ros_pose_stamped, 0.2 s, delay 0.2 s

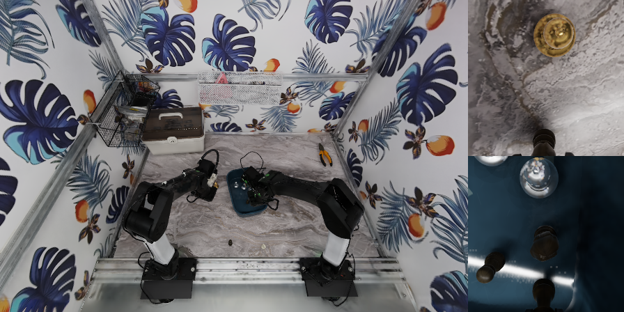R 271 -54 52, 19 4 -98, 23 -97 1, 14. L 305 182 37, 19 -8 -98, -38 -93 0, 30. Camera -127 58 887, 62 0 -78, 0 -100 0
right_pose: {position: {x: 0.2715, y: -0.0536, z: 0.0516}, orientation: {x: -0.988, y: -0.117, z: -0.096, w: 0.008}}
right_gripper: {position: 0.0144}
left_pose: {position: {x: 0.3052, y: 0.1824, z: 0.0371}, orientation: {x: 0.976, y: -0.190, z: 0.103, w: 0.019}}
left_gripper: {position: 0.0296}

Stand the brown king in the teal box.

right_pose: {position: {x: 0.2744, y: -0.0507, z: 0.0475}, orientation: {x: -0.988, y: -0.117, z: -0.097, w: 0.011}}
right_gripper: {position: 0.0103}
left_pose: {position: {x: 0.3052, y: 0.1821, z: 0.0283}, orientation: {x: 0.977, y: -0.191, z: 0.097, w: 0.017}}
left_gripper: {position: 0.0242}
